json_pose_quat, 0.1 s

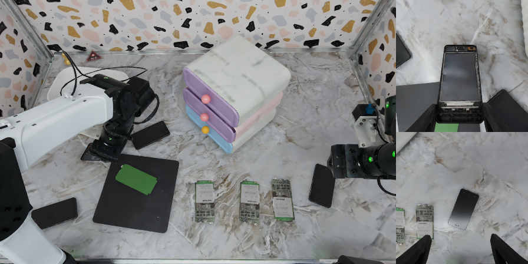R 238 -329 158, 33 -1 -94, 0 -100 1, 72. L 296 246 95, 3 42 -91, 97 -22 -6, 56. Camera 7 -5 697, 50 3 -87, 3 -100 -2
{"right": {"position": [0.238, -0.329, 0.158], "rotation": [0.004, 0.986, 0.001, 0.169], "gripper": 0.072}, "left": {"position": [0.296, 0.246, 0.095], "rotation": [0.158, -0.767, -0.604, -0.148], "gripper": 0.056}}

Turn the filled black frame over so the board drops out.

{"left": {"position": [0.341, 0.307, 0.069], "rotation": [0.241, -0.689, -0.612, -0.305], "gripper": 0.016}}
